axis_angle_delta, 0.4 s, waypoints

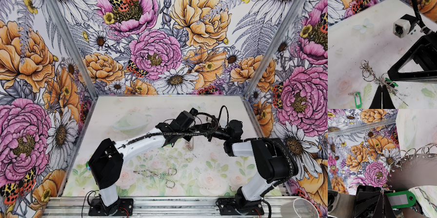R 335 -115 183, 33 94 -2, -18 5 -98, 1. L 326 -77 185, 58 -48 -66, -64 -77 0, 3. Camera -138 58 886, 65 0 -76, 0 -100 0

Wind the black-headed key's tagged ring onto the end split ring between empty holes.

right position: -0.6 0.2 0.9; rotation: 0.02 -0.63 -0.77 1.3; gripper: 0.0
left position: -0.7 0.6 1.7; rotation: -0.66 -0.73 0.19 2.1; gripper: 0.0
